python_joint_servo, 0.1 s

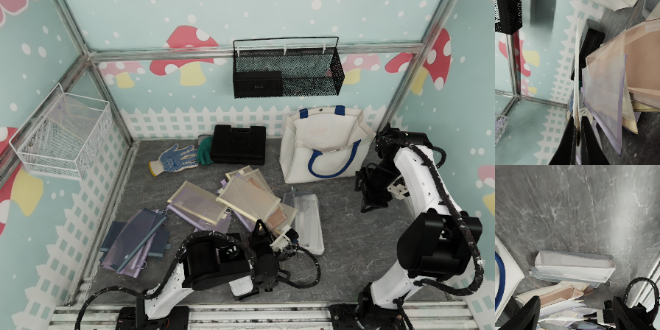R joints -8 95 91 -87 -9 84, 287 -314 195, 1 16 -99, -100 4 -1, 69. L joints -75 130 44 87 -79 74, 264 -8 89, 100 9 -2, 1 -30 -95, 3. Camera -150 27 886, 64 0 -77, -1 -100 -1
right.servo_j([-0.137, 1.655, 1.595, -1.517, -0.161, 1.471])
right.gripper.move(0.069)
left.servo_j([-1.305, 2.265, 0.766, 1.517, -1.385, 1.286])
left.gripper.move(0.003)

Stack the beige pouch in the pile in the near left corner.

right.gripper.move(0.070)
left.servo_j([-1.293, 2.268, 0.831, 1.517, -1.346, 1.302])
left.gripper.move(0.000)
